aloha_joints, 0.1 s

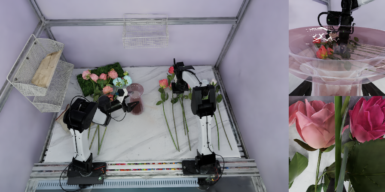R joints 9 132 111 -64 0 6, 463 -231 45, 8 2 -100, 5 -100 -2, 0. L joints -18 115 37 78 47 0, 371 51 142, 42 -91 0, -91 -42 1, 74. Camera -194 -6 994, 56 0 -83, -2 -100 -1
[-0.312, 2.002, 0.652, 1.360, 0.819, -0.005, 0.79, 0.149, 2.312, 1.942, -1.111, -0.007, 0.099, 0.00]

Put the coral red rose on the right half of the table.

[-0.312, 2.002, 0.652, 1.360, 0.819, -0.005, 0.71, 0.142, 2.328, 1.941, -1.134, -0.004, 0.109, 0.00]
